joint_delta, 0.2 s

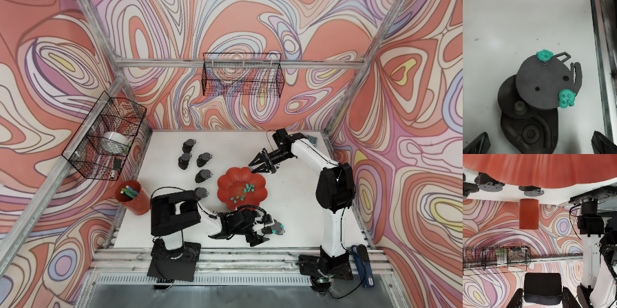R joints 24 123 106 -67 -67 94, 329 12 192, -34 85 -39, -93 -38 -2, 30. L joints -70 96 25 35 5 4, 119 -60 35, 20 -79 -58, -97 -25 1, 85. Camera -143 55 895, 61 7 -79, 10 -99 0

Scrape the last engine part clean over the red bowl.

R500500500500500500470 L496579524586485490501
